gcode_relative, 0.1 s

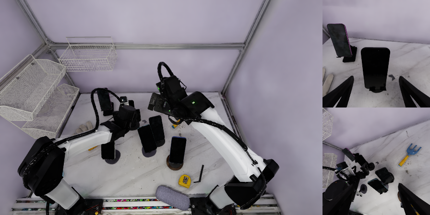R 342 -76 325, 66 25 -71, -5 -92 -38, 92. L 438 117 156, 86 10 -49, 11 -99 -1, 92. Camera -57 -62 795, 64 -1 -77, -1 -100 1

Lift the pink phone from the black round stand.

T1 G91 G1 X4.2 Y-5.1 Z10.3 A1.5 B-0.6 C-1.5 S92.5
T2 G91 G1 X0.0 Y0.0 Z0.0 A0.0 B0.0 C0.0 S92.6
